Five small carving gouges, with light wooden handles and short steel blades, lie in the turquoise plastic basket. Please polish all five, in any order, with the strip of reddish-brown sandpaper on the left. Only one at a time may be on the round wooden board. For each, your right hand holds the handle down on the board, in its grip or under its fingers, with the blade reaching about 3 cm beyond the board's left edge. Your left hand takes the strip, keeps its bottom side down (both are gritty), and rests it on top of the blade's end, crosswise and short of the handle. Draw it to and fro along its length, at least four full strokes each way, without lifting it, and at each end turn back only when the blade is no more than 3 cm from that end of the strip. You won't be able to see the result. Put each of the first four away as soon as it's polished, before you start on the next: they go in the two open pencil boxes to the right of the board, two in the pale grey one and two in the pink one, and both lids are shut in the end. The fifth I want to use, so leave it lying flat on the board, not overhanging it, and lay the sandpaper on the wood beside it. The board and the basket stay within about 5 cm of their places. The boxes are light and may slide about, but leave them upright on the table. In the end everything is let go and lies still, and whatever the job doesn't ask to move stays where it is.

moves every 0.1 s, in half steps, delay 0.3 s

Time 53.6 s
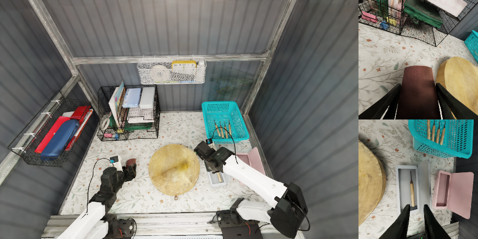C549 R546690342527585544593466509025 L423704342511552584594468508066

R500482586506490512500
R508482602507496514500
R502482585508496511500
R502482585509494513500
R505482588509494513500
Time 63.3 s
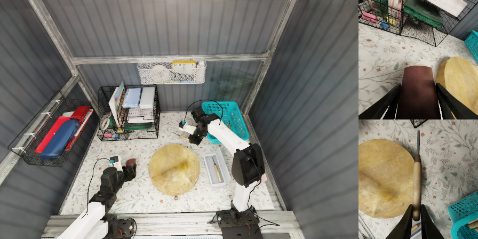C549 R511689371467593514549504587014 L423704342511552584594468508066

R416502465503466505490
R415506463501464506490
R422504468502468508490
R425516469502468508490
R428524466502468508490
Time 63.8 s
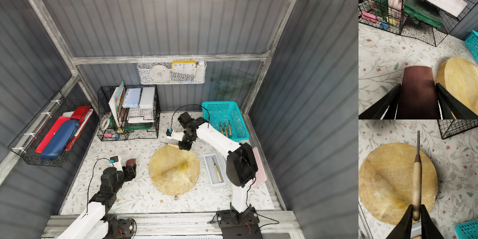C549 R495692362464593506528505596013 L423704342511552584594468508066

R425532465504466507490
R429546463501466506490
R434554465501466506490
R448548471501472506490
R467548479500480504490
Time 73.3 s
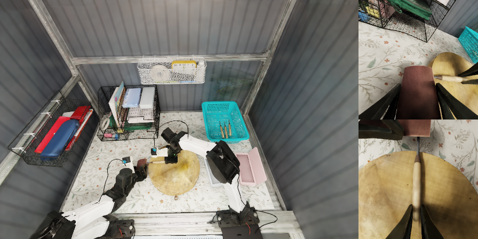C549 R475711351460591492494506600013 L438709344515551585594466504066

R540592477487498471490 L488522547493494504490
R540592477487498471490 L487522548493494504490
R540592477487498471490 L485524549493492504490
R540592477487498471490 L483524550493492504490
R540592477487498471490 L481524550492492502490
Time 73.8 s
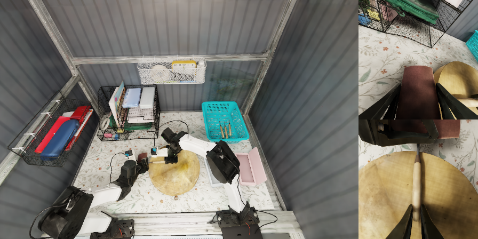C549 R475711351460591492494507600013 L437710356508551586594468511066

R540592477487498471490 L488526499490500503490
R540592477487498471490 L497528452488508502490
R540592477487498471490 L504532421486514503490
R540592477487498471490 L504530401484516504490
R540592477487498471490 L510528393484518504490
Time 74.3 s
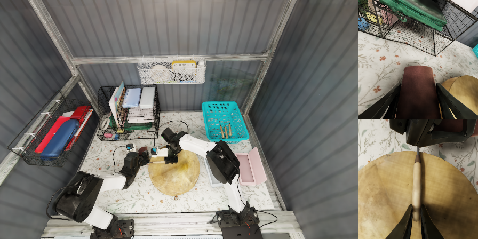C549 R475711351460591492494507600013 L435711366504552586593468515066

R540592477487498471490 L507532406485516506490
R540592477487498471490 L502536404485516506490
R540592477487498471490 L494540399483516507490
R540592477487498471490 L493538409485514506490
R540592477487498471490 L493532461489506506490
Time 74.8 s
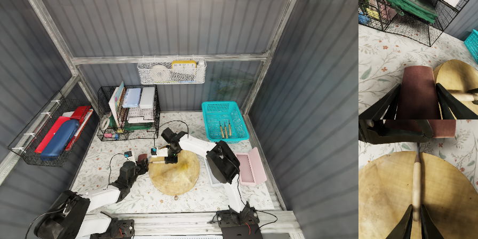C549 R475711351460591492494507600013 L437710352511552585594467508066

R540592477487498471490 L492530511492498506490
R540592477487498471490 L492530536492494506490
R540592477487498471490 L492516549496492505490
R540592477487498471490 L488522547493492504490
R540592477487498471490 L488522547493494504490
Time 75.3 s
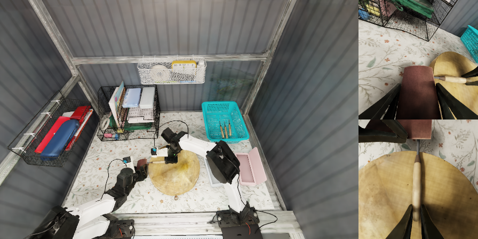C549 R475711351460591492494507600014 L437710346513551585594467505066

R540592477487498471490 L485524549493492504490
R540592477487498471490 L485524549493494504490
R541592479489498470490 L482524548493492504490
R541592479489498470490 L480524549492492502490
R541592479489498470490 L491528500488500504490
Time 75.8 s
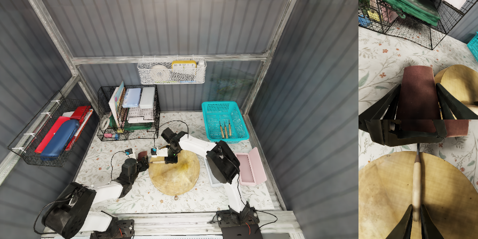C549 R475711351460591491494507600013 L436710359507551586594467512066

R541592479489498470490 L499530451486508503490
R541592479489498470490 L506532420484514504490
R541592479489498470490 L505532398484516504490
R541592479489498470490 L509532392484518504490
R541592479489498470490 L504532405485516506490
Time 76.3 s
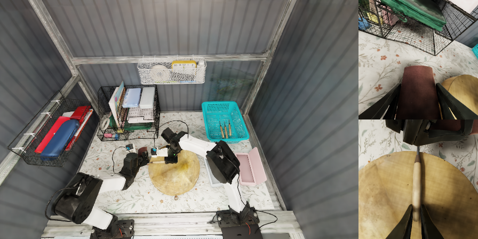C549 R475711351460591491494507600014 L435711364504551586593468515066

R540592477489498470490 L499536408485516506490
R540592477489498470490 L496536414485514506490
R541592479489498470490 L495536412485514506490
R541592479489498470490 L496536432485512506490
R540592477487498471490 L491528457488506506490
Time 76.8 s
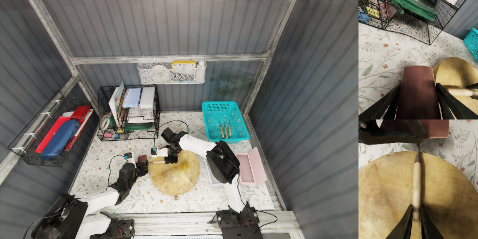C549 R475711351460591491494507600013 L437710349512552585594467507066

R541592479489498470490 L488524472488502506490
R540592477489498470490 L487516480490500507490
R540592477490498472490 L485508485494500505490
R541592479489498470490 L485506490494498505490
R541592479489498470490 L486502494496498505490
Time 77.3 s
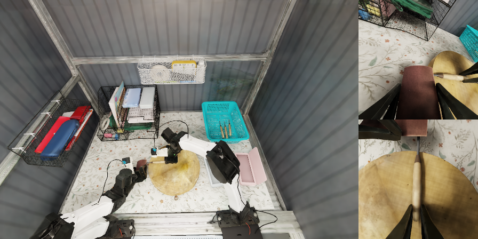C549 R475711351460591491494507600013 L437709343515552584594466504066

R541592479487498471490 L487500498496498505490
R540592477489498470490 L487496500498496505490
R540592477489498470490 L487496500498496505490
R541592479489498470490 L485502497498496505490
R541592479487498471490 L487508496496498505490
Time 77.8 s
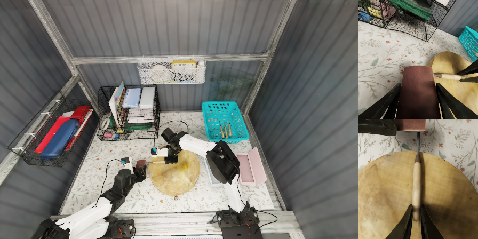C549 R475711351460591492494507600013 L437707342515551585594466504066

R540592477489498470490 L488510495496498505490
R540592477489498470490 L488512495494498505490
R541592479487498471490 L490512494496498505490
R541592479487498471490 L491508496
R540592477489498470490 L492504497
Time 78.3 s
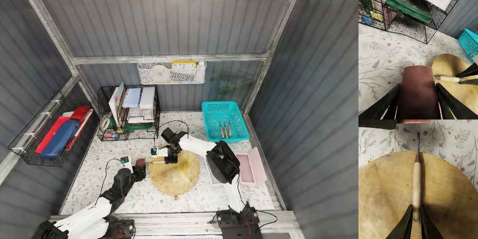C549 R475711351460591492494507600013 L436705343514550585594466504066

R540592477489498470490 L494504497
R540592477487498471490 L496504497
R541592479487498471490 L501504497
R540592477489498470490 L501504497
R541592479489498470490 L501504497
